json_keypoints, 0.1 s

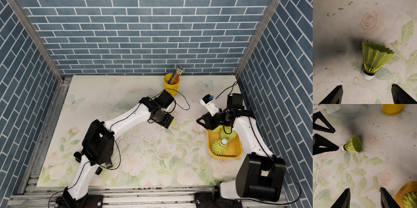R 335 -259 153, 42 54 -73, 60 -77 -23, 43. L 374 -73 83, 28 -24 -93, -56 -83 4, 70. Camera -107 -22 926, 57 -2 -82, -2 -100 1
{"right": {"points": [285.3, -323.6, 240.2, 316.4, -234.5, 159.7, 354.0, -282.6, 145.4]}, "left": {"points": [340.6, -44.7, 194.4, 348.8, -110.8, 84.9, 399.5, -36.0, 80.8]}}

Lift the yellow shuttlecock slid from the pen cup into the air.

{"right": {"points": [274.3, -328.0, 250.4, 322.2, -245.8, 170.9, 359.0, -296.1, 165.6]}, "left": {"points": [341.1, -57.3, 187.3, 346.0, -123.8, 77.9, 405.2, -56.5, 76.4]}}
